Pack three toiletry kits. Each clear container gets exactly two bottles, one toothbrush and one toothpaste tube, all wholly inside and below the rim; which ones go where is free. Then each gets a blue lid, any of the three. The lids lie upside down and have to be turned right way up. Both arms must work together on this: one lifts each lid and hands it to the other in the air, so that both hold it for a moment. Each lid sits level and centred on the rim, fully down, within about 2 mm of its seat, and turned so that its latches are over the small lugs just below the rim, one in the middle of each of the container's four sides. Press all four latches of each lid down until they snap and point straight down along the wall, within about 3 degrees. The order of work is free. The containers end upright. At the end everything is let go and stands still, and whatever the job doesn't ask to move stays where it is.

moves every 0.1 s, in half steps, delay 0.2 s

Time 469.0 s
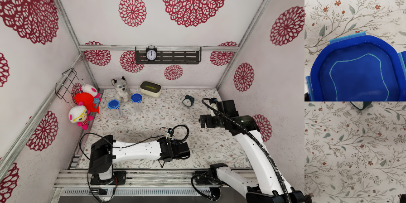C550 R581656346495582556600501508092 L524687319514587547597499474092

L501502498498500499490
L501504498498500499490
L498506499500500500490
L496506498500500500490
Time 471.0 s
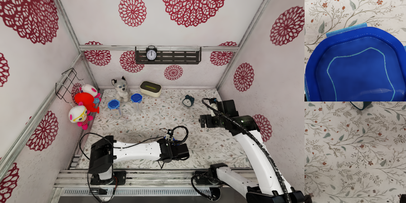C550 R581656346495582556600501508092 L523690318514588546596499474093

L495464502501500503500
L496444503
L498432504502498501500
L496428505500492500500
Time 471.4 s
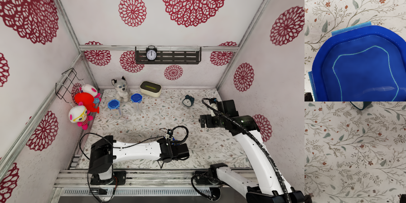C550 R581656346495582556600501508092 L522688318512588546597501474093

L492430503499488497500
L487446500496470498500
L485460499493454501500
L495474502491436500500
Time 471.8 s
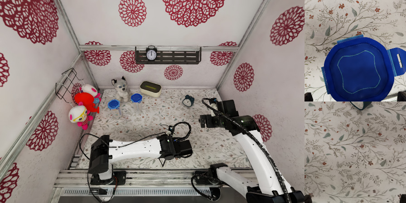C550 R581656346495582556600501508092 L523680318512588546597500475093

L502488501490426502500
L507502503490430502500
L509506504493438501500
L506512507496458500500
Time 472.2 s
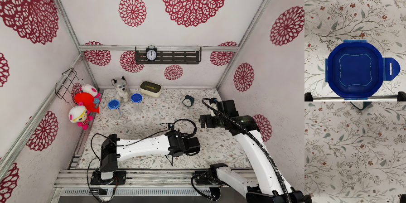C550 R581656346495582556600501508092 L526674318503590544600497499093

L503514508498474499500
L495512506499486502500
L495508506499492502500
L495508506
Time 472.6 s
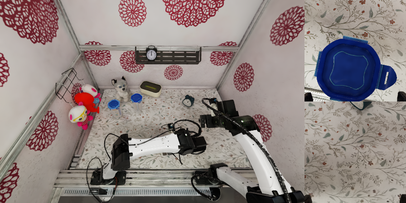C550 R581656346495582556600501508092 L529677318494591541597496522093

L495506506
L496506505
L496506505
L496506505
L496506505
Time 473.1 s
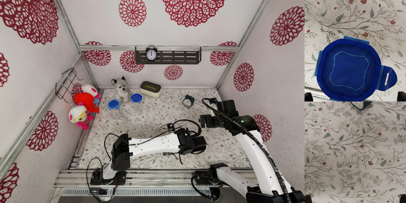C550 R581656346495582556600501508092 L529677318494591540597496524093

L496502505
L496500503
hold
hold
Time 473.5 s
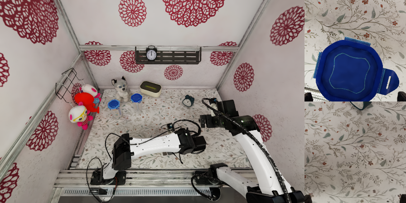C550 R581656346495582556600501508092 L529678319493591540597497525093

hold
hold
hold
hold
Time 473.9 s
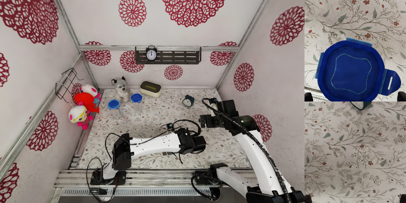C550 R581656346495582556600501508092 L528678319492591540597498525093

L503498499
L504500500
L505506498
L507510499502502496500
L508518497
L508526497
L508532497
L508534497
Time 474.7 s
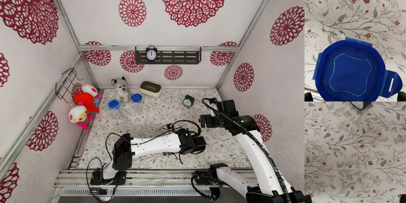C550 R581656346495582556600501508092 L528680319491591540597498525093

L508532497
L504528497
L504518497502502496500
L502510496
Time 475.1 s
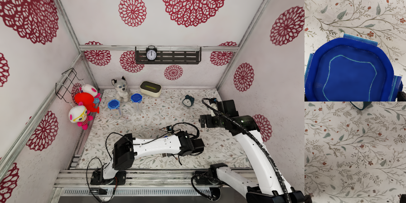C550 R581656346495582556600501508092 L528686319491591540597499525093

L504500497
hold
L502498496
L502496496
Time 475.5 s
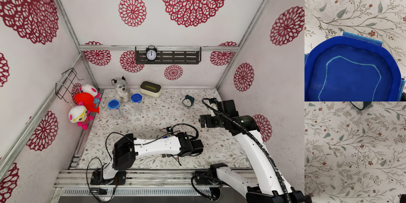C550 R581656346495582556600501508092 L528688319490591540597499525093

L502496496
L501494498
L501490498
L501488498
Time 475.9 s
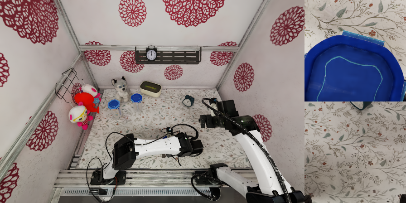C550 R581656346495582556600501508092 L528689319490591540597499525093

L501488498
L500492500
hold
hold
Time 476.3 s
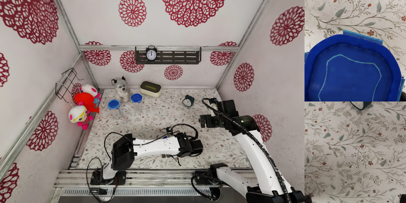C550 R581656346495582556600501508092 L528688319492591540597498525093

L500502500501500503495
L500502500499500502495
L500502500499500502490
L500504500499500502490
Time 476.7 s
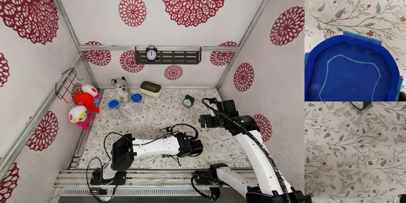C550 R581656346495582556600501508092 L528687319492591540597497525091

L500506500499500502490
L500508500499500502490
L498510499499500502495
L498510499499500502490
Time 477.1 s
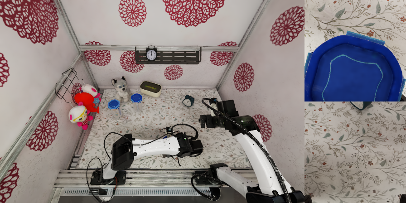C550 R581656346495582556600501508092 L528687319492591540597497525083

L498510499499500502495
L498510499499500502495
L497510501499500502495
L498510499499500502505
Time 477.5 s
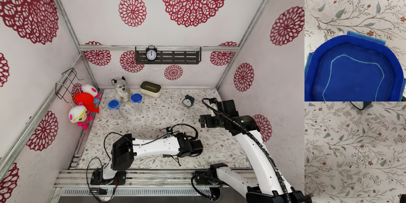C550 R581656346495582556600501508092 L528687319492591540597497525082

L498510499
L499510497
L499508497
L499508497
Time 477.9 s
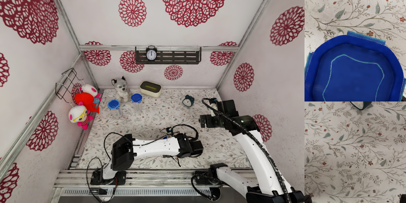C550 R581656346495582556600501508092 L528688319492591542597497524082

L499508497497498501514
L499508497497498501512
L499506497497500501508
L500502500
